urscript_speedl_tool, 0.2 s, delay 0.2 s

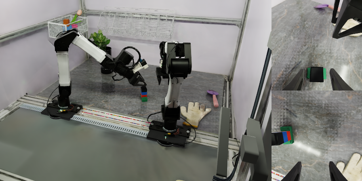R 159 608 1161, -5 96 28, 100 3 9, 52. L 42 619 1186, 78 60 16, 20 0 -98, 50. Camera 735, 0 49 87, 100 0 0

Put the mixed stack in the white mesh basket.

speedl(in_tool([-0.002, 0.002, 0.001, 0.00, 0.00, 0.00]), a=5) # right
rq_move(111) # right
speedl(in_tool([-0.003, 0.002, 0.003, 0.00, 0.00, 0.00]), a=5) # left
rq_move(118) # left
